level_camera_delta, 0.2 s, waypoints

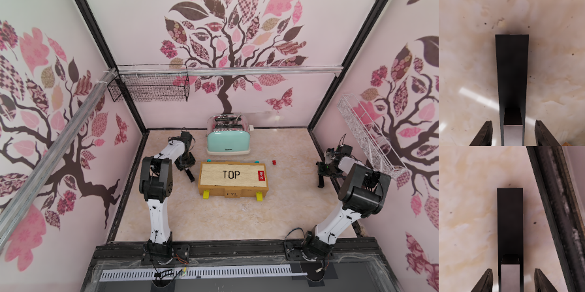R 558 848 507, 11 92 37, 96 0 -27, 40. L -196 848 542, -6 99 11, 85 -1 53, 39. Camera 888, -1 77 64, 100 1 0

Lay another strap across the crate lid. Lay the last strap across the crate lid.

R500500500500500500464 L500500500500500500464
